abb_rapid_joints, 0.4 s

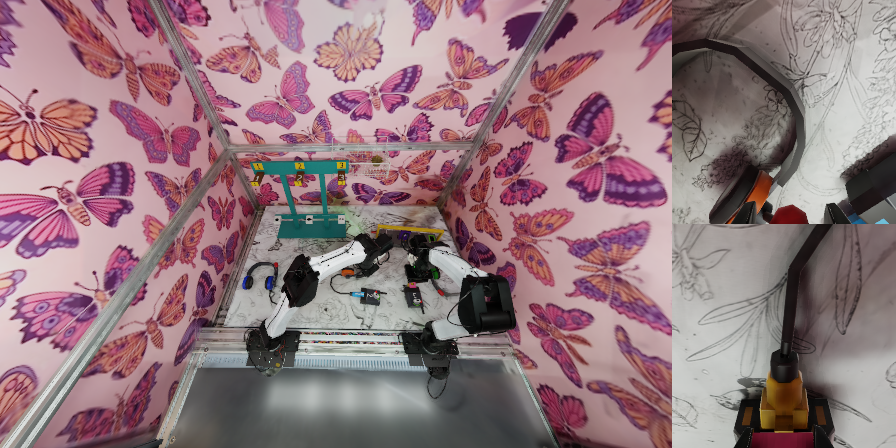R joints 5 88 54 -60 0 5, 230 -282 52, -6 0 -100, 0 -100 0, 28. L joints -57 126 113 -70 -7 -1, 268 -65 95, 18 -4 -98, -80 -58 -12, 34. Camera -107 35 872, 63 3 -78, 2 -100 -2
T_ROB_R: MoveAbsJ [5.2,87.9,54.2,-60.2,0.0,5.1], vmax, fine, tool0;
T_ROB_R: g_MoveTo 27.9;
T_ROB_L: MoveAbsJ [-57.1,125.5,112.5,-69.8,-7.3,-1.4], vmax, fine, tool0;
T_ROB_L: g_MoveTo 34.3;

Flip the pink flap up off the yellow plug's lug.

T_ROB_R: MoveAbsJ [7.3,65.7,36.2,-40.9,3.1,7.6], vmax, fine, tool0;
T_ROB_R: g_MoveTo 21.6;
T_ROB_L: MoveAbsJ [-57.1,125.5,112.4,-69.8,-7.3,-1.4], vmax, fine, tool0;
T_ROB_L: g_MoveTo 35.7;
